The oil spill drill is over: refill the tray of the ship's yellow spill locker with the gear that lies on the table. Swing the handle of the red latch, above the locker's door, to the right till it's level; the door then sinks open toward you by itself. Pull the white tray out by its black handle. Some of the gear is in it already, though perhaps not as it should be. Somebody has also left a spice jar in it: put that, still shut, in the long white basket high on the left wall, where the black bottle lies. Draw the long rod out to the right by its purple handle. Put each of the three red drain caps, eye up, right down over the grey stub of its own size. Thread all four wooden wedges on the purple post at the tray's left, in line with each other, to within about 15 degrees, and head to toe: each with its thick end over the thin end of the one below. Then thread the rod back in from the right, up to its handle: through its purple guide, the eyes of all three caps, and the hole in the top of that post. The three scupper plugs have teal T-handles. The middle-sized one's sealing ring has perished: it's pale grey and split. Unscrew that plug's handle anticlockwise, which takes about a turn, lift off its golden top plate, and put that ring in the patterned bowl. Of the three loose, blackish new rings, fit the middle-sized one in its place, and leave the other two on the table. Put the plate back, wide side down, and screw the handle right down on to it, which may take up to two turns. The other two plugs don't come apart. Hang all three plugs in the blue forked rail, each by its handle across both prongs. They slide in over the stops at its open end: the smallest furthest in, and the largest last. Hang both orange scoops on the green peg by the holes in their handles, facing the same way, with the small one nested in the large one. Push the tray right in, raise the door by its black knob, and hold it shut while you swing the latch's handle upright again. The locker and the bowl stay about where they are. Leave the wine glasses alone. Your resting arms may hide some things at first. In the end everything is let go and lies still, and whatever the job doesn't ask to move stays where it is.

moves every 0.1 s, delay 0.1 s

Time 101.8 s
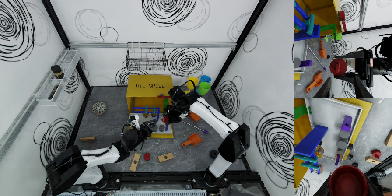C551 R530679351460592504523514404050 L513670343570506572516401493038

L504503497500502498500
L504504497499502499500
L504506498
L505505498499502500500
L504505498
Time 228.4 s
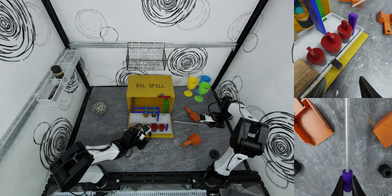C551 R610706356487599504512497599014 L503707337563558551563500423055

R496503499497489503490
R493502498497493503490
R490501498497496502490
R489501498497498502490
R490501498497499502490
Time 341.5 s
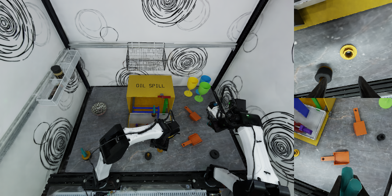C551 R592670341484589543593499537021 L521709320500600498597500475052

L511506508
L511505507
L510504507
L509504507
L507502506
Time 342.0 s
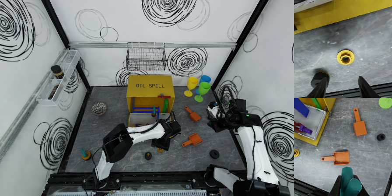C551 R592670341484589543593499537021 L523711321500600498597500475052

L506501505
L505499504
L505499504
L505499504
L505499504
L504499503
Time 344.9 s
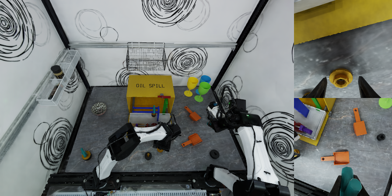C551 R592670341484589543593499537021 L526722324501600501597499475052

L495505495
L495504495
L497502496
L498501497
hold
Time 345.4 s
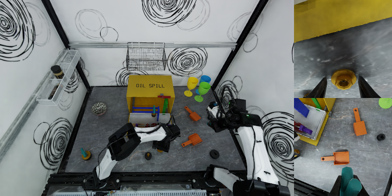C551 R592670341484589543593499537021 L524723323499600500597501476052

hold
L501499499500500500462
L501499500500500500462
L500499500500500500480
L499500500500500501480
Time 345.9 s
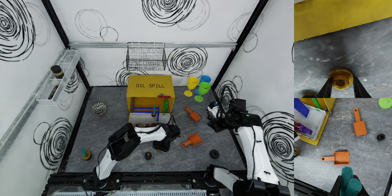C551 R592670341484589543593499537021 L525723323500600500597500476034

L499500500500500501480
hold
hold
hold
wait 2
L501500501500500500514
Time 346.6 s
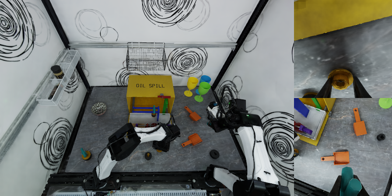C551 R592670341484589543593499537021 L524723323499600499597501476034

L501499501500500500514
L502499501500500499512
L502499501
L502499501
L502499501
L500493500
L499488499500501500500
L498476498
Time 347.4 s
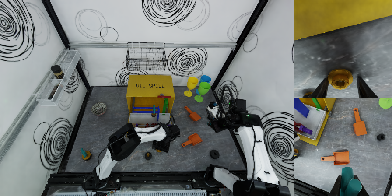C551 R592670341484589543593499537021 L524723323498600499597501476047

L497466497499501500500
L499464499500501499500
L502465500502501496500
L502472500502501496500
L500480499501501497500
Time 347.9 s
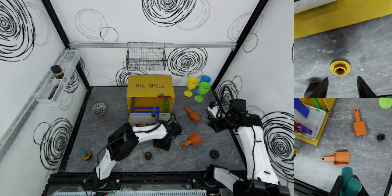C551 R592670341484589543593499537021 L524717323498600499597502476047

L500485499501501497500
L500487499501501497500
L501487500501501497500
L501487499501501497500
L501488499
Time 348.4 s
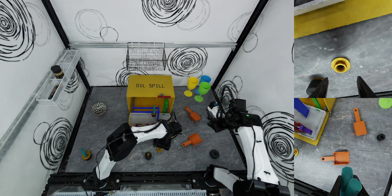C551 R592670341484589543593499537021 L524715323498600499597502476047

L501492499
L500497499
hold
L500502499
L500502499
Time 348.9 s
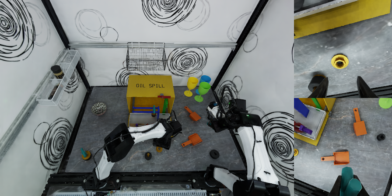C551 R592670341484589543593499537021 L525712323501600500597499476047

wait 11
L496502499
L494503499
L492503499
L495500500
L498497502
L501495502
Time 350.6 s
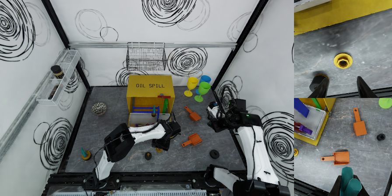C551 R592670341484589543593499537021 L523714322498600498597501475047

L501495502
L500495502
L500495503
L500495502
L501497502
hold
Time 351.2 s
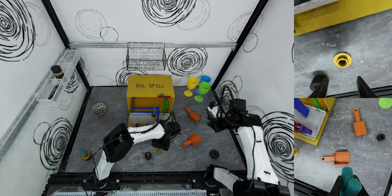C551 R592670341484589543593499537021 L523712322500600499597500475047

hold
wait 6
L501505501
L502509502
L502516503
L502521503500500500500
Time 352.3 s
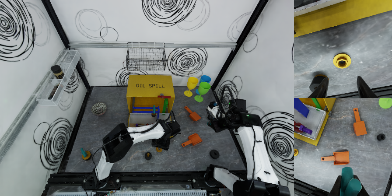C551 R592670341484589543593499537021 L523713323501600500597499475047

L502523503
L502524502
L502523501
L500522500
L499521499
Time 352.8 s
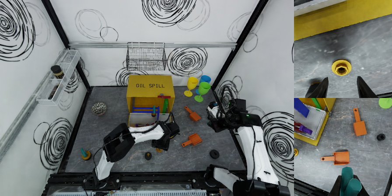C551 R592670341484589543593499537021 L523717323503600501597498475047

L499519499
L498518499498500503500
L496518498498500504500
L496517498498500504500
L496515498498500504500
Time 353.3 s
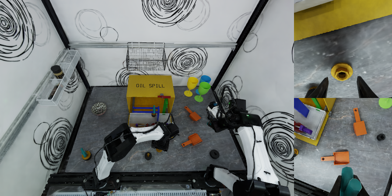C551 R592670341484589543593499537021 L523720323503600501597498475047

L497513498498500504500
L498512498498500503500
L498512499499500503500
L498512499499500503500
L498510499
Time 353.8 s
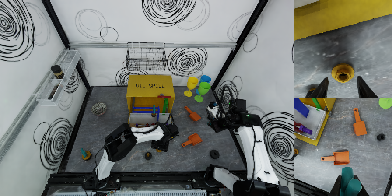C551 R592670341484589543593499537021 L523721323501600500597499475047

L499505499
hold
hold
hold
L500500500500500500466
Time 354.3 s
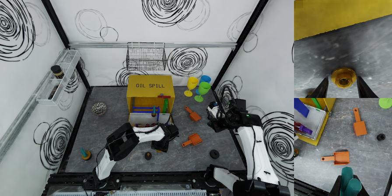C551 R592670341484589543593499536021 L523723323500600499597500475047

L500500501500500500466
L500500501500500500482
L500500500500500500487
L500500500500500500487
L500500500500500500487
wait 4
L499495499
L498490498499500501490
L493476495
L489463492498499502490
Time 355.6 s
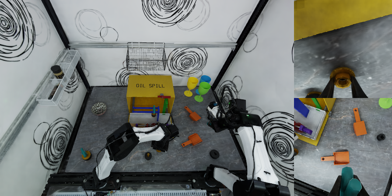C551 R592670341484589543593499536021 L522723323499600499597501475027

L484452489
L481444487501499497490
L478449484502499496490
L473460481501498497490
L471477480
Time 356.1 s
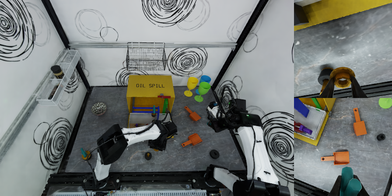C551 R592670341484589543593499536021 L516709319500600499597500476027

L475487482500499500490
L482491485
L487492489
L491493492501499497490
L492494493501499497490
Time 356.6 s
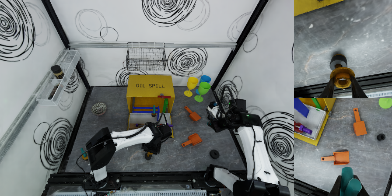C551 R592670341484589543593499536021 L508707314498600498597502476027

L494495494502499496490
L497493496502499496490
L498494496501499496490
L498494496501499497490
L497495496
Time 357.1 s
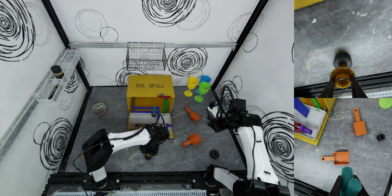C551 R592670341484589543593499536021 L505708312498600498597502476027

L498494497
L500492498501499497490
L501491498501499497490
L501491498501499497490
L501491498501499497490
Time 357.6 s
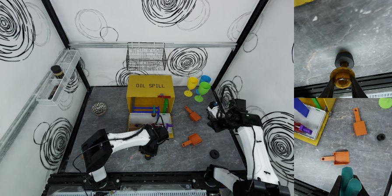C551 R592670341484589543593499536021 L504708312498600498597502477027

L501493498
L500496498
hold
L499501499
L499501499
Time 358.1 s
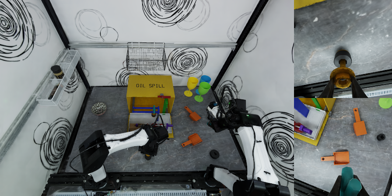C551 R592670341484589543593499536021 L505706311500600499597499478027

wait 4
L499501499
L499502499500501499490
L499502498
L501502498501501497490
L503499500502500496490
L504499501502500496490
L505498502502500496490
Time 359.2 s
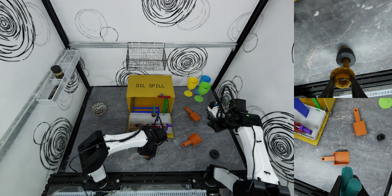C551 R592670341484589543593499536021 L503708310499600498597500477027

L505498502502500497490
L505499502501500497490
L506499502501500497490
L506501503501500497490
L505503503501500497490
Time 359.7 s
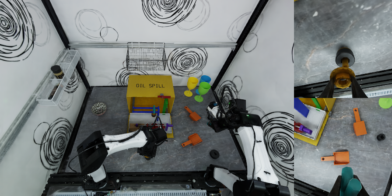C551 R592670341484589543593499536021 L503708310501600498597499477027

L504504502
L503505502
L503505502
L502506502
L502508502
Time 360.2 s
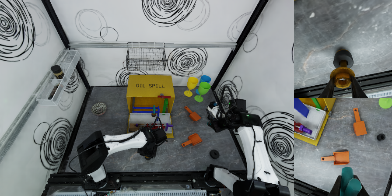C551 R592670341484589543593499536021 L504710310503600499597497477027

L502509502
L502510502
L502511502
L502513502
L501515502
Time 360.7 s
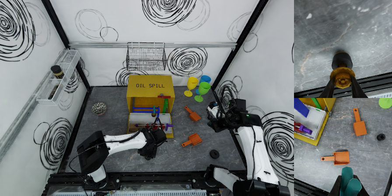C551 R592670341484589543593499536021 L504711310504600500597496477027

L502516502
L502515502
L501514502
L500514502
L500512501
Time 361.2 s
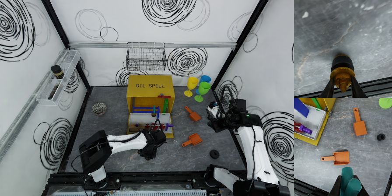C551 R592670341484589543593499536021 L504714310504600499597496477027

L501510502
L501508502
L500507502
L500507501
L500507501
L500505501
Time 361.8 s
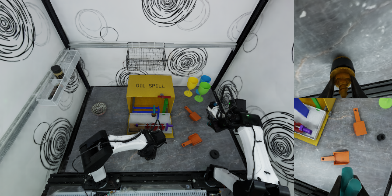C551 R592670341484589543593499536021 L504716310504600499597496477027

L500503501
L500502501
L500500500
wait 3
R496501499500497499490 L500499501
R493503497499493498490 L501498501
R485506494499486495490 L501498501500500499522
R478510491498480493490 L502498502501500499522
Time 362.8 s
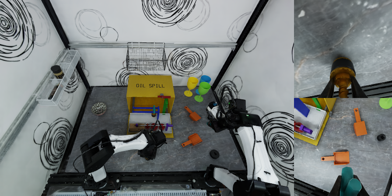C551 R591670341483589543592499539021 L504717310503600499597497477029

R473513488498476491490 L501495501500500500515
R474513487498475490490 L499491499
R475512487498475490490 L495481498499500502500
R475512487498475490490 L492471497499500503500
R476513487498476491490 L487460505503502501500
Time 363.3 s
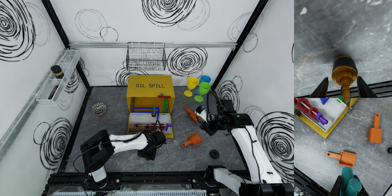C551 R579674338479591535576492565021 L503716309501600498597499477047

R478514487498477491490 L482454512506504498500
R485512490498483492490 L482461512507504497500
R487511492498485493490 L474467515508505498500
R488511493498485493490 L468472515509505499500
R486512493498484493490 L460474516509505500500
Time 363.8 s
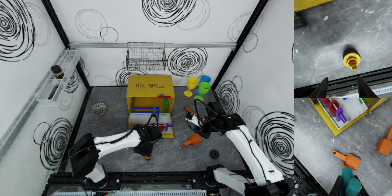C551 R571677334478593529556487582021 L497704312504600502597496475047

R490510494498488494490 L466481511508505502500
R490510494499488494490 L466482510507506502500
R488510494499486494490 L464482511508506502500
R485511493499484494490 L458479514509506500500
R489510495499487495490 L467482511508505500500
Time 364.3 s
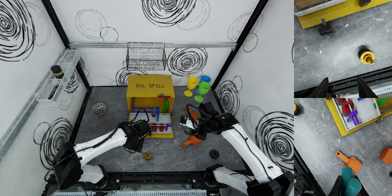C551 R565679332478594524540486591021 L484697317506599510596497472047

R490510496500487495490 L468482510508506501500
R488510495500486495490 L467482511508507501500
R484511494500483494490 L461479513509507500500
R489509495499488495490 L471483509507507500500
R490509495500488495490 L473483508507508500500
